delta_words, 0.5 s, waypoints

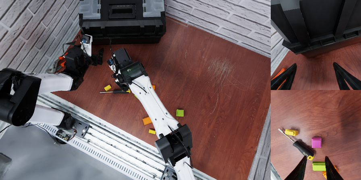R -49 684 201, -17 97 17, 70 -1 71, 44. L -222 687 379, 17 46 87, 97 9 -23, 90. Camera 754, -1 97 22, 100 1 0

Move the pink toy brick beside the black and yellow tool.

R left 2 down 3 near 2 tipnear 1 close 1
